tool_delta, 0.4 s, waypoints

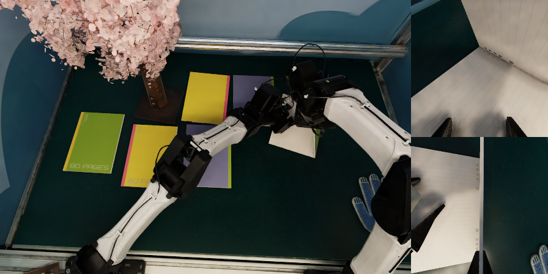R 329 666 400, 45 84 30, 88 -35 -32, 2. L 296 767 483, 84 44 32, 35 0 -94, 53. Camera 781, 1 89 46, 100 -1 0

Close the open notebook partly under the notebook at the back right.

R512500493499505503498 L494496498501498497501
